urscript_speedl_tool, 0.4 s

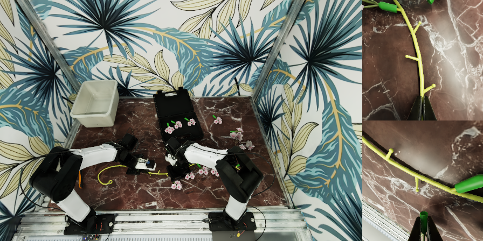R -28 847 276, -30 93 -23, 84 37 40, 9. L -167 866 322, 55 83 -12, -22 1 -98, 4. Camera 880, 1 80 60, 100 -1 0

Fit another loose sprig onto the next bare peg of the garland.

speedl(in_tool([0.017, 0.004, 0.018, 0.00, -0.01, 0.00]), a=5) # right
rq_move(246) # right
speedl(in_tool([0.000, 0.000, 0.000, 0.00, 0.00, 0.00]), a=5) # left
rq_move(255) # left
